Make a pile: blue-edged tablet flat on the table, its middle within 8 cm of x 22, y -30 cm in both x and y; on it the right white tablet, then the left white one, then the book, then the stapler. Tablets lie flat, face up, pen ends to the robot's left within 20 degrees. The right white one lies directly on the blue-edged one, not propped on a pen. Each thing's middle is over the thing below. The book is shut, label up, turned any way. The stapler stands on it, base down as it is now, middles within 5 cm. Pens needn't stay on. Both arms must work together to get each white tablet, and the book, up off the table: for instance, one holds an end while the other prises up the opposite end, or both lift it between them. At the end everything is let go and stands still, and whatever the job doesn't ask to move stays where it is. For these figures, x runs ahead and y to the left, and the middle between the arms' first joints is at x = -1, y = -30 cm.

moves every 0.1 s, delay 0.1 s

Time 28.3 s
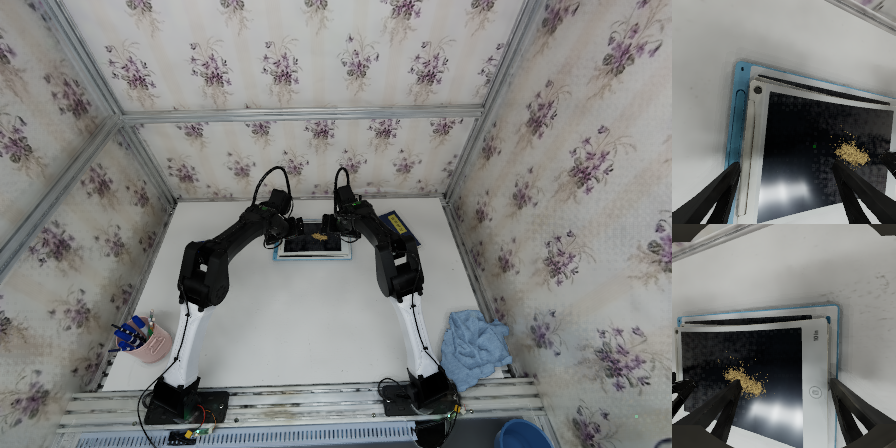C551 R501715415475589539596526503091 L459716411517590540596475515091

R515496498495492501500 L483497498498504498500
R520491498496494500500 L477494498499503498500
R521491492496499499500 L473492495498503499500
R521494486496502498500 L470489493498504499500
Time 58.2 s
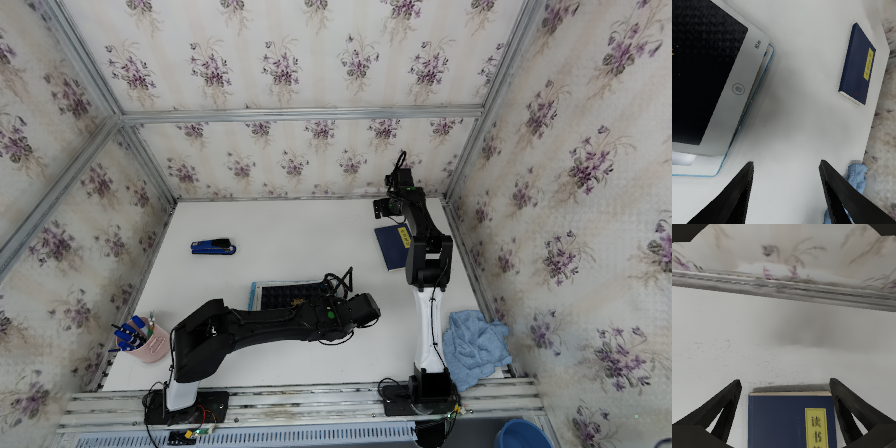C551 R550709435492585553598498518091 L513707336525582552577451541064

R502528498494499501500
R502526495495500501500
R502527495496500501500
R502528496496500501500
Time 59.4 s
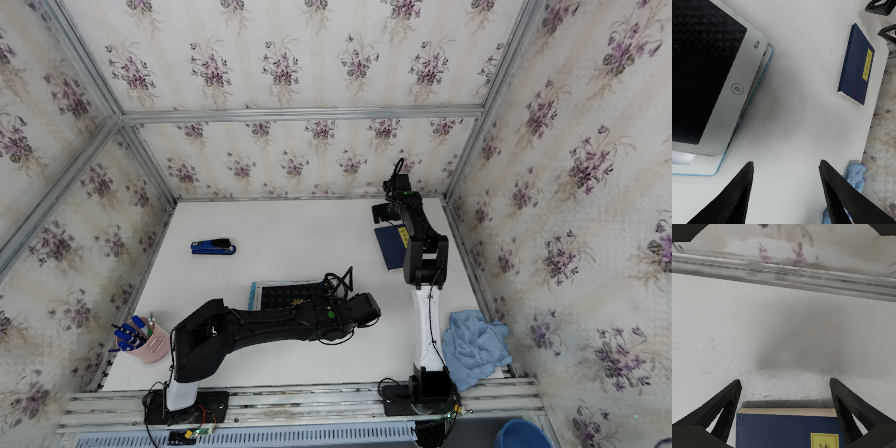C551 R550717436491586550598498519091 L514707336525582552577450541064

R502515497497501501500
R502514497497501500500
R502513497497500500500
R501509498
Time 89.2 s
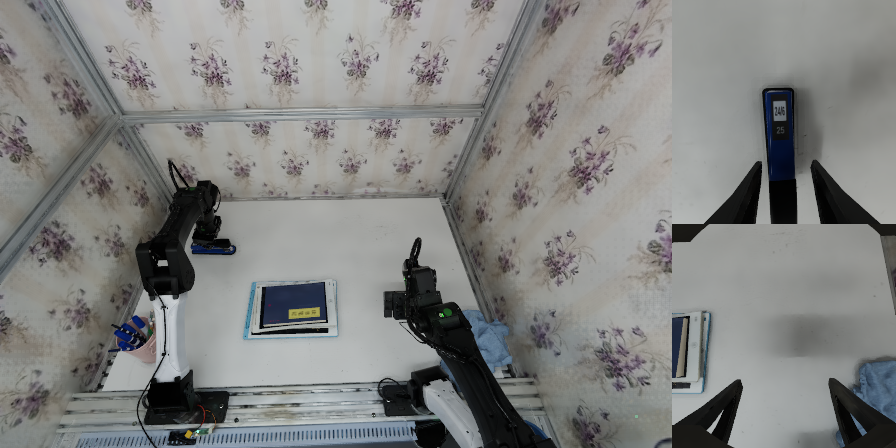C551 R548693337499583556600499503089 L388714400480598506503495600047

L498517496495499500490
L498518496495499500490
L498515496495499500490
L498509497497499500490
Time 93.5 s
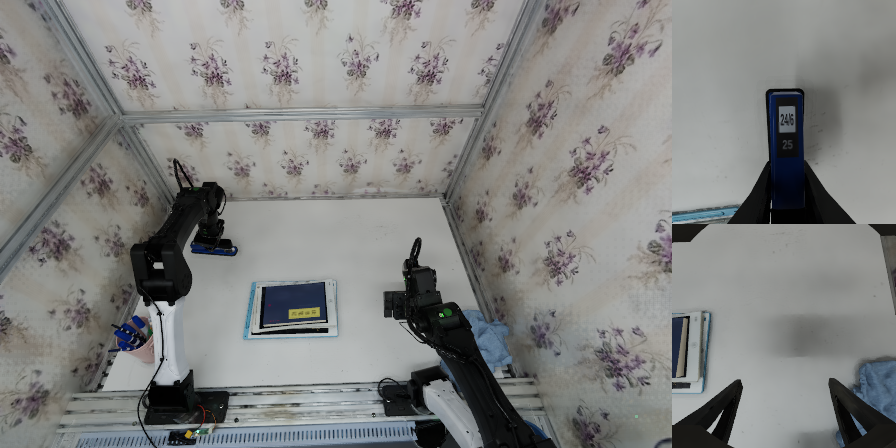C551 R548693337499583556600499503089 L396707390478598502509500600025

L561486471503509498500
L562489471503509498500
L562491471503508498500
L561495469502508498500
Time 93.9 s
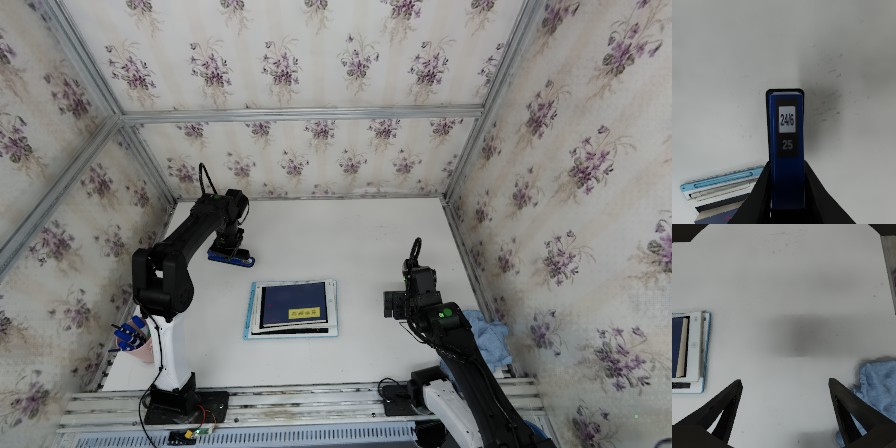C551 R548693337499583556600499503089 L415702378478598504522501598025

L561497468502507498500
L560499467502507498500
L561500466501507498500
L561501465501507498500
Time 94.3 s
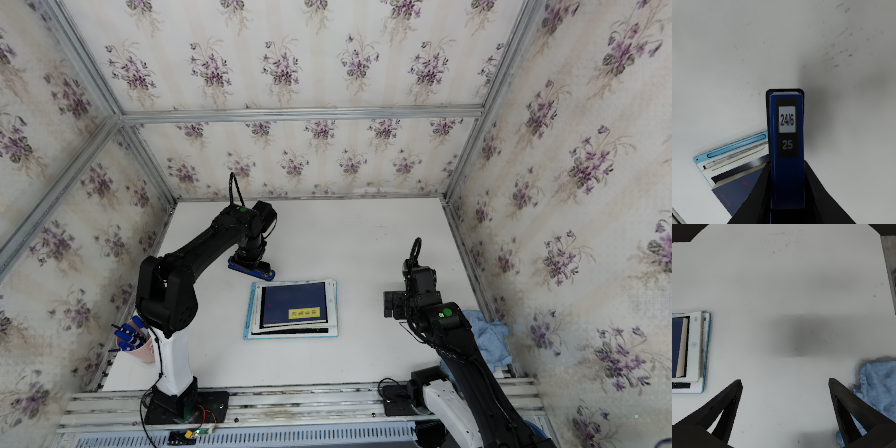C551 R548693337499583556600499503089 L432701369479597506531501595025

L560503464500507498500
L555505464499506498500
L551506466499506498500
L543507469498505499500
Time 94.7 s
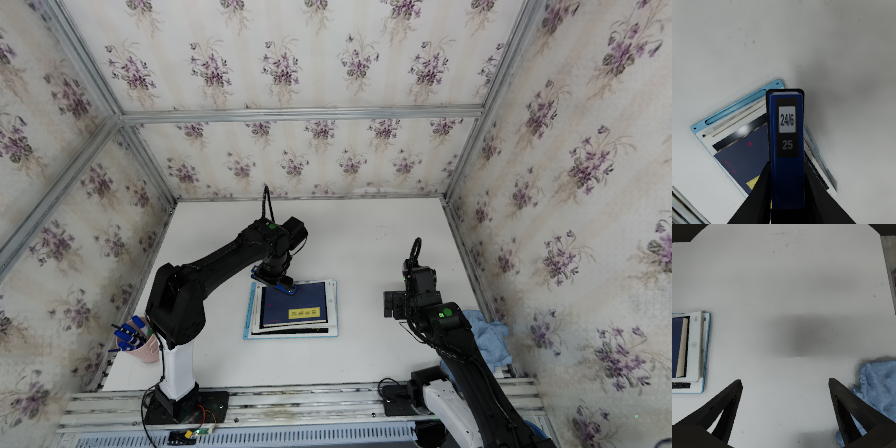C551 R548693337499583556600499503089 L454701357480597511543499590025

L538509472498504499500
L531512476497503499500
L527514480497503500500
L519520487496501500500
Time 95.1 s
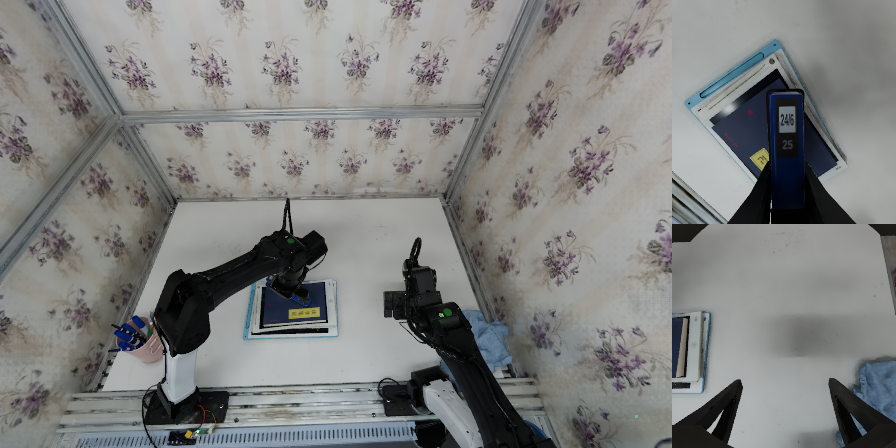C551 R548693337499583556600499503089 L465701349482597514550497587025

L513527492496500500500
L508530496496499500500
L507532496496500501500
L508529497496500500500
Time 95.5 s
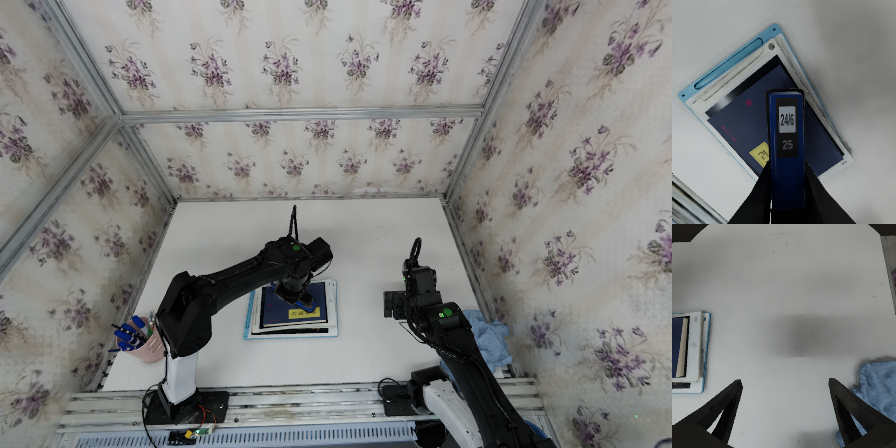C551 R548693337499583556600499503089 L467704347482597514551497586025

L509526498496500500500
L508524497496500500500
L508523496496500500500
L507521496496500500500
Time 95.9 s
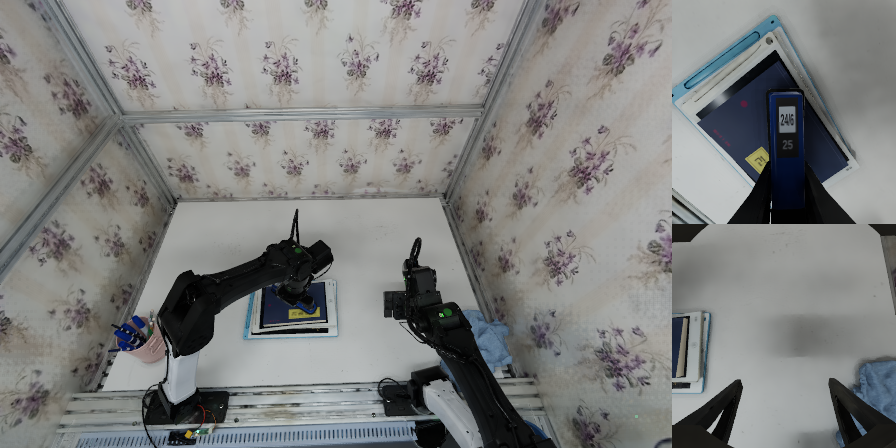C551 R548693337499583556600499503089 L467707347482597514551497586025

L506519496496500500500
L507518496496500500500
L506517495496500501500
L506516495496500501500
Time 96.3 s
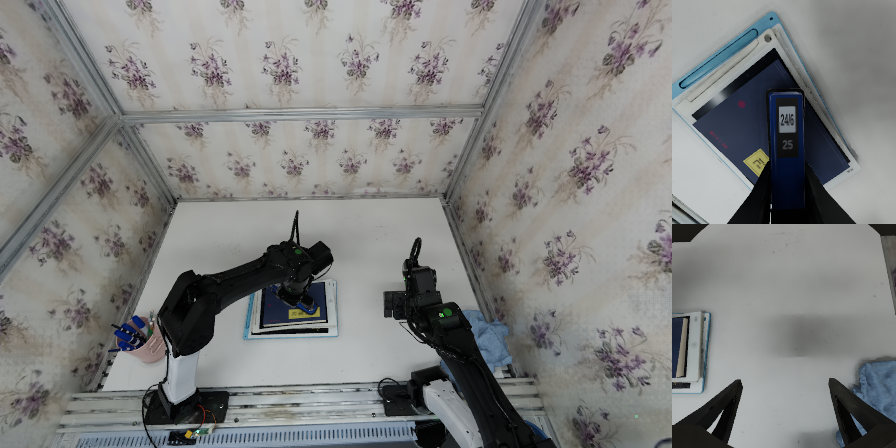C551 R548693337499583556600499503089 L468708347483597514551496586025

L506516495496500501500
L505514496496500500500
L504509496497500499500
L503503497
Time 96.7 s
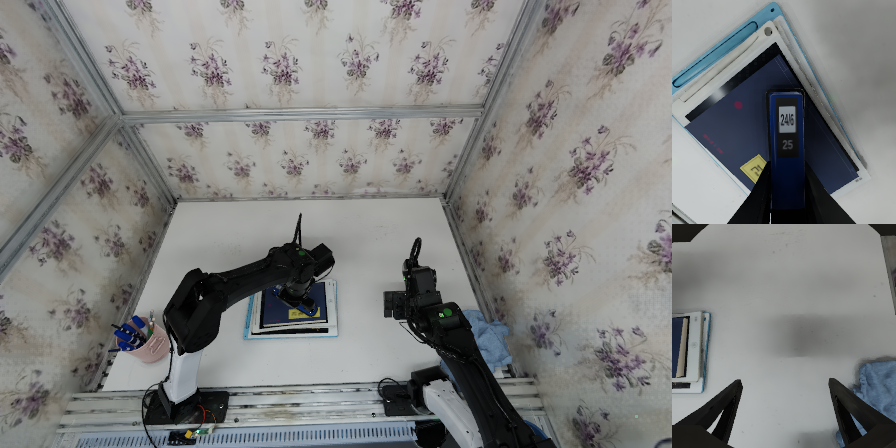C551 R548693337499583556600499503089 L468711347481597512550499586025

L503503497
L502502498
L501502498
hold
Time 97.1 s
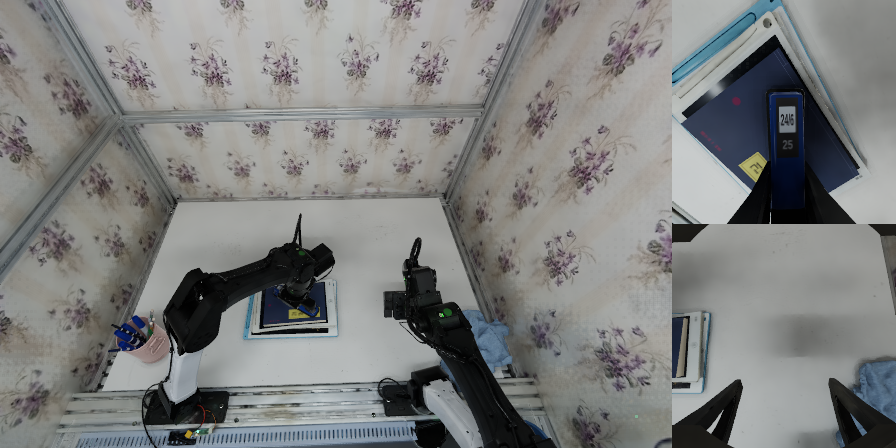C551 R548693337499583556600499503089 L469711347483598511550499587025

hold
hold
hold
L499500499500500501516
L499500499500500501516
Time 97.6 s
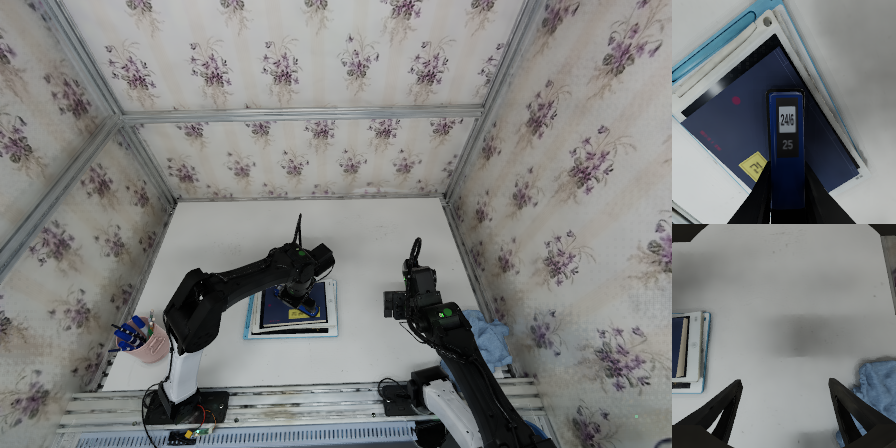C551 R548693337499583556600499503089 L469711347483598511550499587025

L499498499500500501536
L498497500500500501526
L497487501500499501524
L497477501500499501511
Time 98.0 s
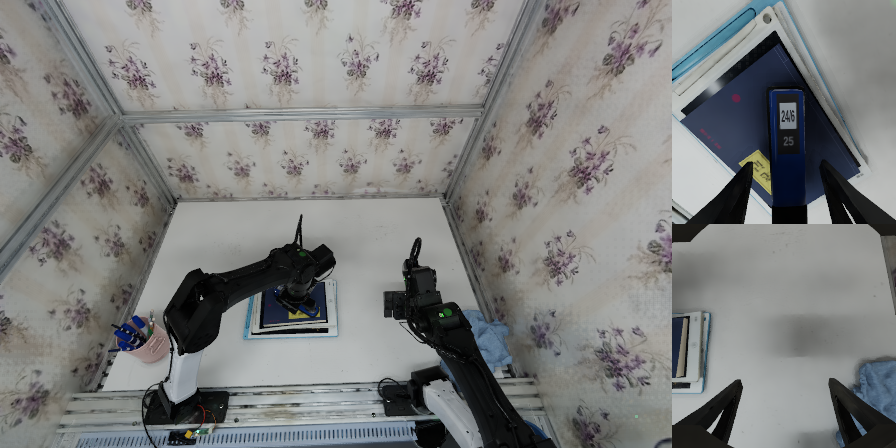C551 R548693337499583556600499503089 L469711346483598511550499586065

L498463501500500501511
L499454502500500500505
L488450499501503502506
L477450496501507503500
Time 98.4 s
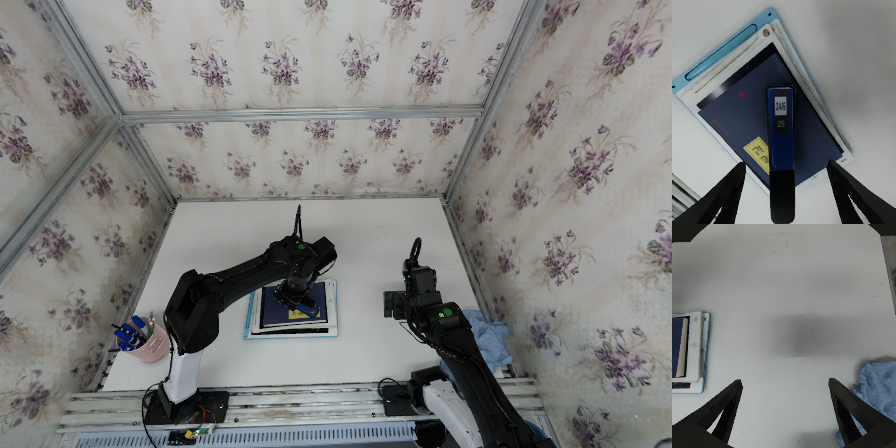C551 R548693337499583556600499503089 L470703347484598512550498587080

L455451492502514506506
L440445493505520505500
L424452495507524506505
L416462497508527507500
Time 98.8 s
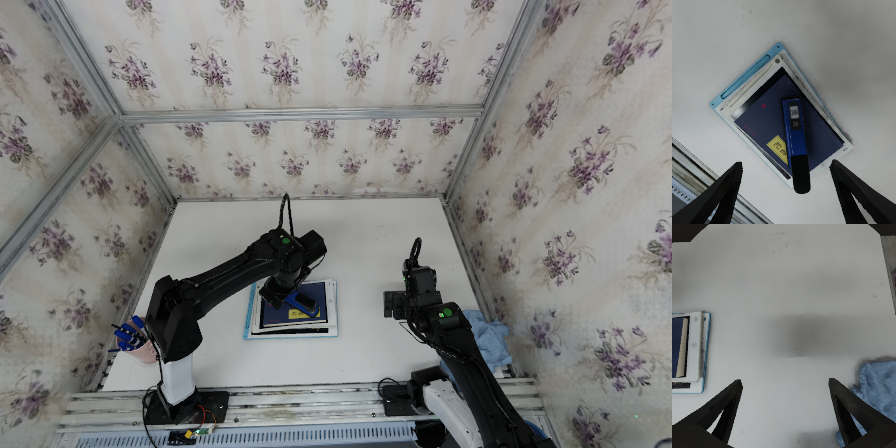C551 R548693337499583556600499503089 L464694345482598513558500581086

L421478499508529508500
L430488503508530507500
L445493507509528506500
L455496509509526505500
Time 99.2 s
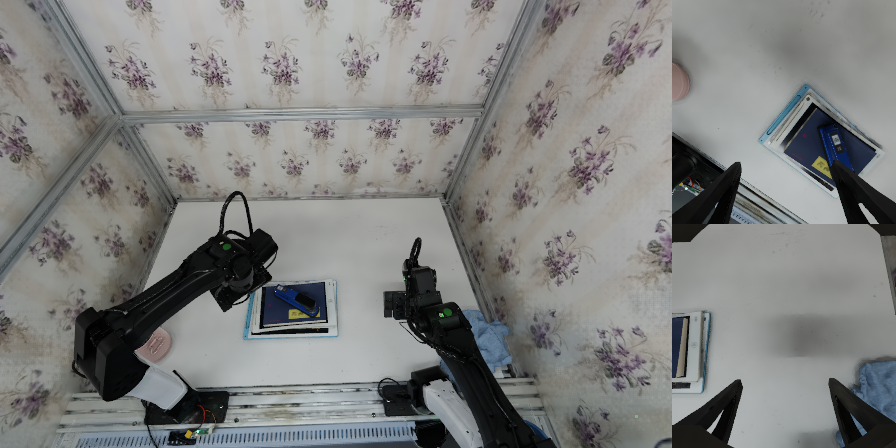C551 R548693337499583556600499503089 L435687340480596520576502565088

L470496510509521503500
L478496511509517503500
L489493512508512501500
L495492512508508500500
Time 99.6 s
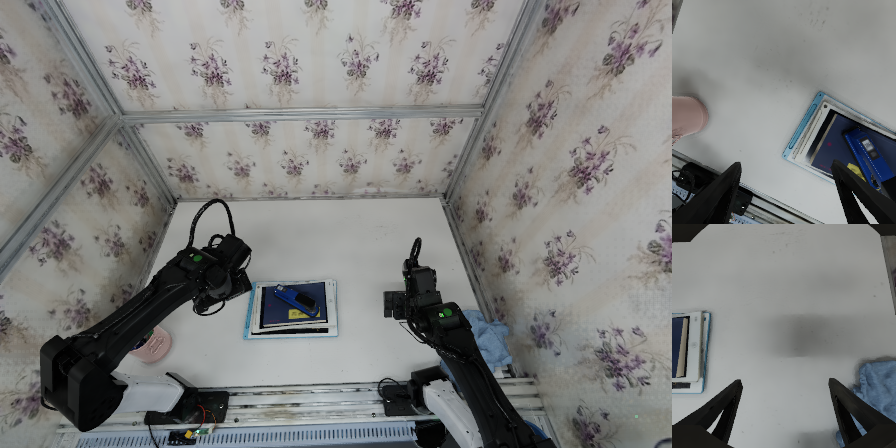C551 R548693337499583556600499503089 L424689339481595525587504550089

L498490511507505500500
L498490509507503500500
L497490507506501499500
L497490507506501499500
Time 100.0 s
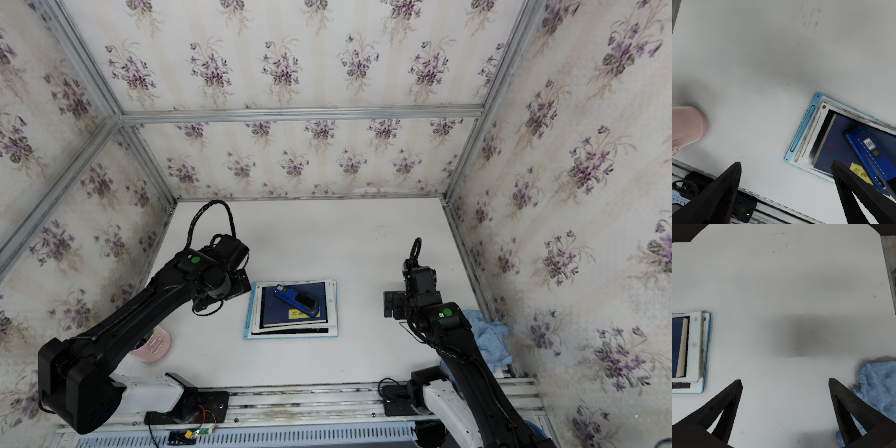C551 R548693337499583556600499503089 L424689340482594528589504545089

L497491506506500500500
L498494504504500500500
L499497503
hold
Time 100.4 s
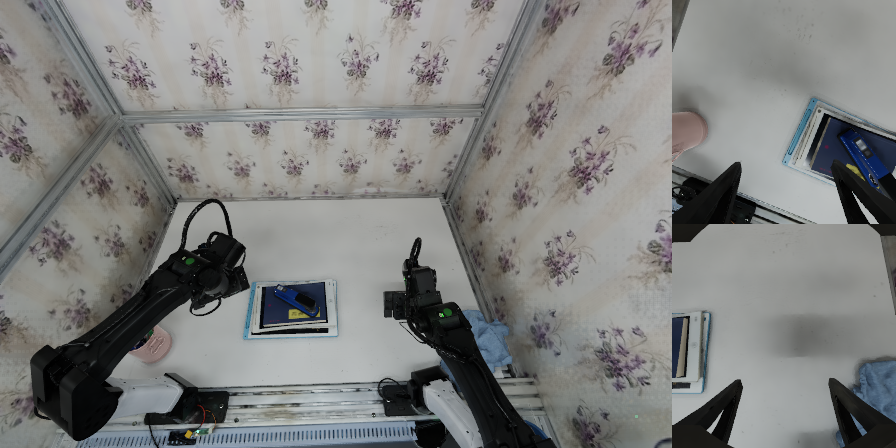C551 R548693337499583556600499503089 L423686341483593532589501545089

hold
hold
hold
hold
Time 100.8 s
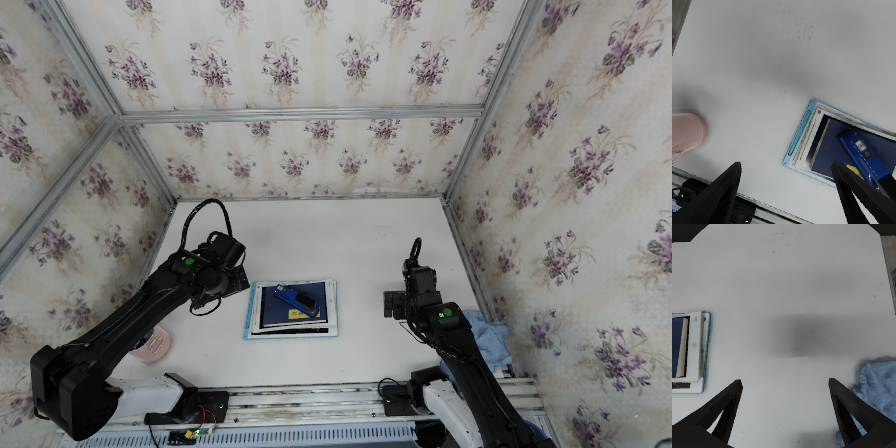C551 R548693337499583556600499503089 L423686341483593533589501545089

hold
hold
hold
hold
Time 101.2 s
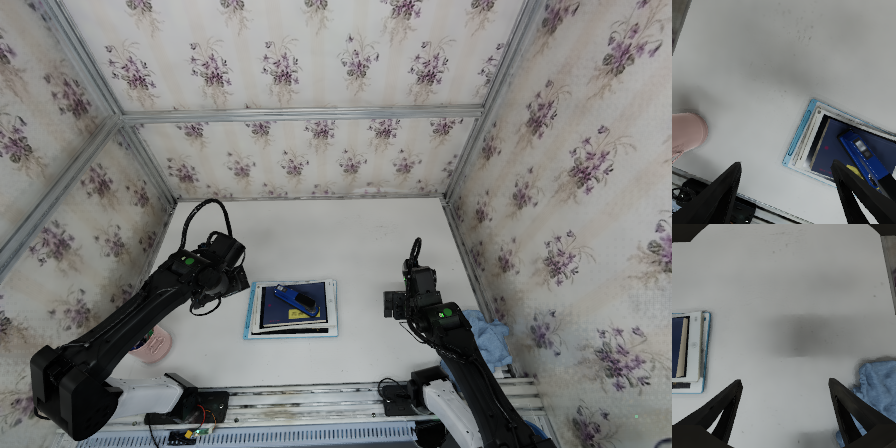C551 R548693337499583556600499503089 L423686341483593533589501545089

hold
hold
hold
hold
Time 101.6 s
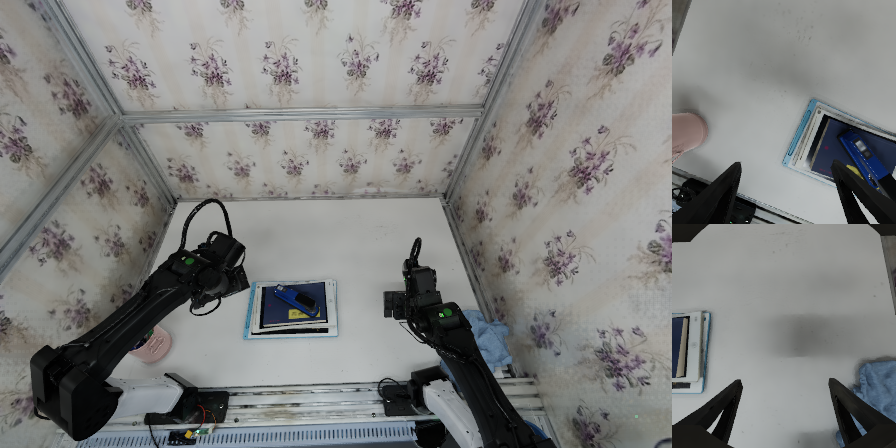C551 R548693337499583556600499503089 L423686341483593533589501545089

done
